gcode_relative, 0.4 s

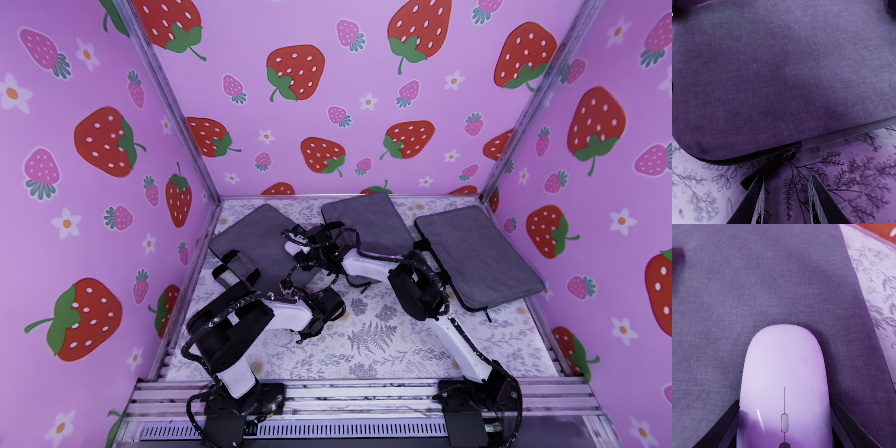R 439 185 47, 52 59 -62, 75 -66 0, 58. L 255 199 13, 58 40 -70, 56 -83 -1, 31. Camera -123 63 879, 64 0 -77, -1 -100 -1

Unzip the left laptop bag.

T1 G91 G1 X-0.5 Y0.0 Z0.2 A0.0 B0.4 C0.4 S51.9
T2 G91 G1 X7.0 Y4.7 Z-0.1 A0.1 B0.0 C-0.1 S25.7
